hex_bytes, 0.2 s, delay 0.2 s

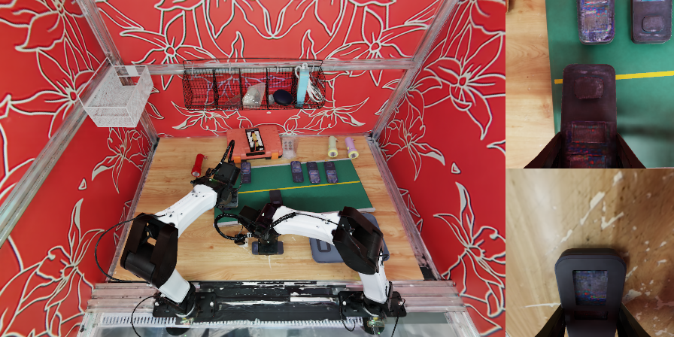R 36 845 281, 1 100 -1, 2 1 100, 47. L -122 779 445, -4 92 40, 100 4 1, 47. Camera 864, -2 79 61, 100 2 0

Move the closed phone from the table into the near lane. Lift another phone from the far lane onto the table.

7E084369E7FE80A8B7F637136FA79B7F47FB7FFF98
